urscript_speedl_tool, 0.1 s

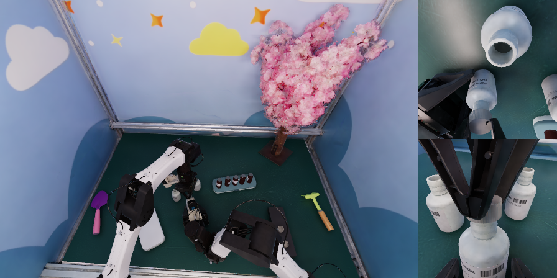R -77 836 363, -30 29 91, 95 0 31, 51. L -85 771 390, 10 95 -29, 24 26 93, 22. Camera 860, 0 73 68, 100 0 0

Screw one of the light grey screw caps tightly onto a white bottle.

speedl(in_tool([0.000, 0.000, 0.000, 0.00, 0.00, 0.00]), a=5) # right
rq_move(112) # right
speedl(in_tool([-0.002, -0.003, 0.003, 0.00, 0.00, 0.00]), a=5) # left
rq_move(255) # left
